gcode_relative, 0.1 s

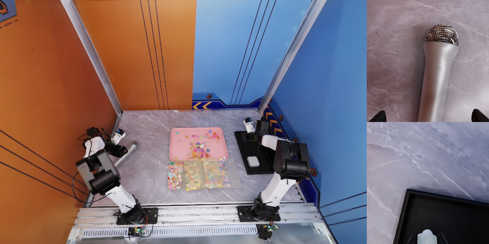R 457 -348 53, 68 11 -72, 18 -98 2, 17. L 343 451 87, 43 -22 -88, -45 -89 1, 81. Camera -142 63 887, 66 0 -75, -2 -100 -2

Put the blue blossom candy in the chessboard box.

T1 G91 G1 X-0.2 Y0.4 Z-9.0 A0.1 B1.1 C0.1 S13.3
T2 G91 G1 X0.0 Y0.0 Z0.0 A0.0 B0.0 C0.0 S81.4
